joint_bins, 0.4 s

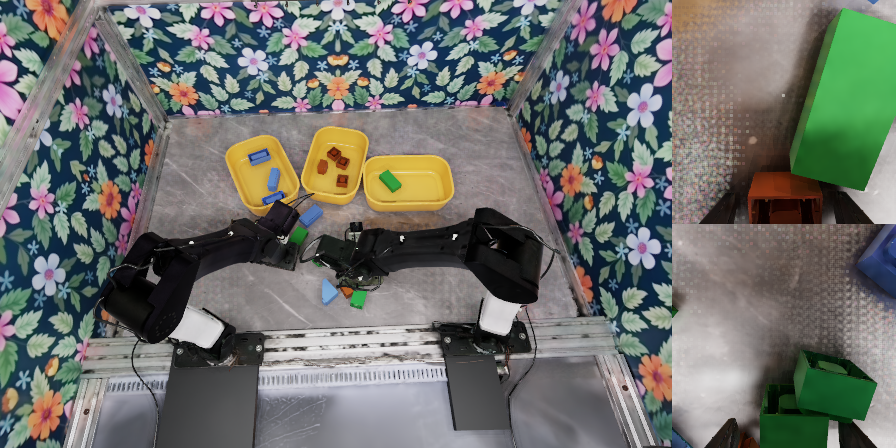R joints 67 102 60 -41 14 66, 166 -21 31, 26 1 -97, 1 -100 -1, 56. L joints -33 84 36 -27 -5 -18, 228 172 15, 25 -7 -97, -26 -97 0, 56. Camera -156 36 896, 48 -1 -88, -4 -100 -1

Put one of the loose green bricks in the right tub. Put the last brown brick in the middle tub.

128 128 128 128 128 128 154 127 128 128 128 128 127 154
